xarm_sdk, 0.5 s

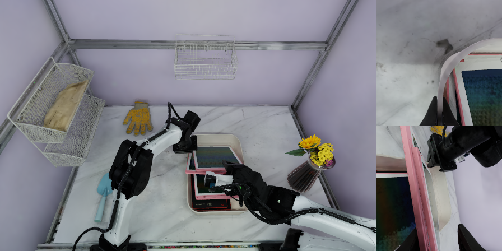R 243 -76 200, 80 35 -48, 56 -17 81, 42. L 408 55 68, 24 -13 -96, 1 -99 13, 4. Camera -126 65 895, 63 -1 -77, -1 -100 1
right.set_servo_cartesian([242.8, -76.1, 199.5, 120.4, -19.3, 102.7])
right.set_gripper_position(377)
left.set_servo_cartesian([407.7, 55.4, 67.9, 172.2, -13.5, 2.3])
left.set_gripper_position(38)

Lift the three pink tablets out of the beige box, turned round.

right.set_servo_cartesian([225.6, -107.4, 131.0, 134.5, -9.4, 99.6])
right.set_gripper_position(478)
left.set_servo_cartesian([409.2, 60.4, 67.9, 172.1, -13.4, 3.6])
left.set_gripper_position(0)
